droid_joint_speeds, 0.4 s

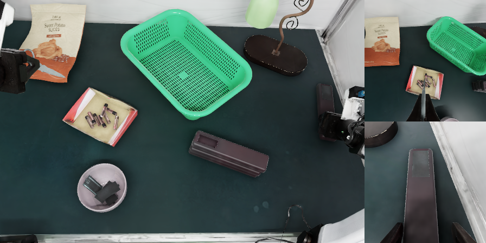R joints -32 101 42 14 -14 -14, 372 -487 27, 69 -16 -70, -21 -98 1, 63. L joints 2 71 79 -52 19 6, 336 267 303, 69 -29 -66, -25 -95 16, 4. Camera -7 6 728, 47 -5 -88, -1 -100 5

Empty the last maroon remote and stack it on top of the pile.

[0.00, 0.01, -0.01, 0.03, 0.00, 0.02, 0.30, 0.00, 0.00, 0.00, 0.00, 0.00, 0.00, 1.00]
